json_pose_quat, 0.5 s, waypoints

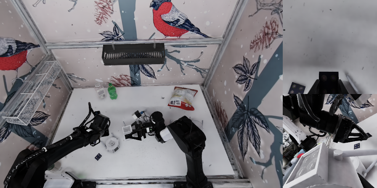R 256 34 145, -26 97 -1, 78 20 -59, 78. L 307 207 91, 57 10 -81, 17 -99 0, 27. Camera -97 -62 895, 65 2 -76, 0 -100 -3
{"right": {"position": [0.256, 0.034, 0.145], "rotation": [0.664, -0.586, -0.401, -0.235], "gripper": 0.078}, "left": {"position": [0.307, 0.207, 0.091], "rotation": [0.028, -0.949, -0.082, -0.304], "gripper": 0.027}}

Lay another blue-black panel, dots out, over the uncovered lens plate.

{"right": {"rotation": [0.664, -0.585, -0.401, -0.236], "gripper": 0.066}, "left": {"position": [0.296, 0.162, 0.159], "rotation": [-0.047, -0.934, 0.125, -0.332], "gripper": 0.022}}
